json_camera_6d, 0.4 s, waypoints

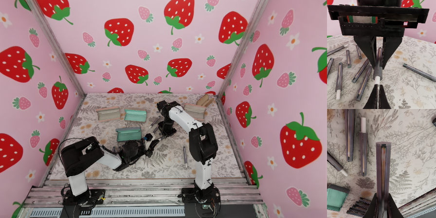R 10 166 896, -14 70 70, 59 62 -51, 14. L -39 197 871, 78 -31 55, 60 62 -51, 3. Camera 893, 3 -65 -76
{"right": {"position": [0.010, 0.166, 0.896], "rotation": [0.792, -0.345, 0.503, 0.595, 0.622, -0.510], "gripper": 0.014}, "left": {"position": [-0.039, 0.197, 0.871], "rotation": [0.181, -0.724, -0.666, 0.604, 0.616, -0.505], "gripper": 0.003}}

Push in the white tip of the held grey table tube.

{"right": {"position": [0.002, 0.168, 0.891], "rotation": [0.779, -0.324, 0.536, 0.603, 0.621, -0.501], "gripper": 0.000}, "left": {"position": [-0.030, 0.189, 0.873], "rotation": [0.171, -0.722, -0.670, 0.601, 0.616, -0.510], "gripper": 0.003}}
